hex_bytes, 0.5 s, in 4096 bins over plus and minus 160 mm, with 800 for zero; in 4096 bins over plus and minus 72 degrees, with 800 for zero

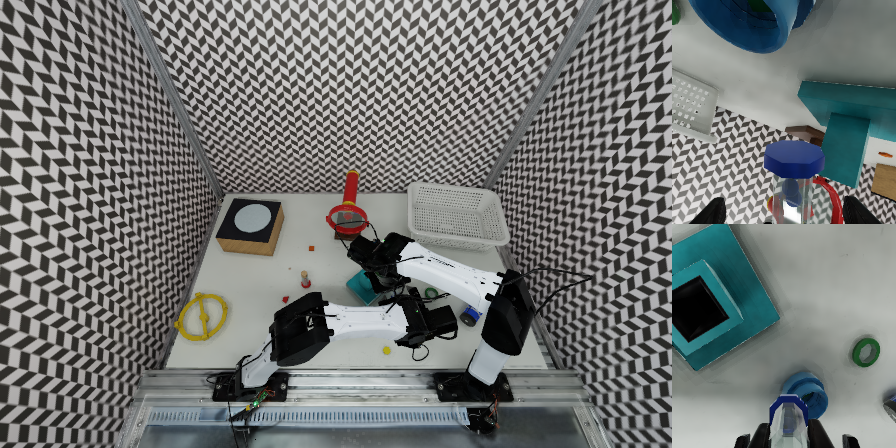R 160 746 365, 24 94 24, 93 -30 23, 22. L 177 766 339, 1 61 80, -91 34 -25, 68. Camera 881, 0 79 62, 100 0 0

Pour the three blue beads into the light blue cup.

800800800800800800FFF7FC8118557FE80080B457
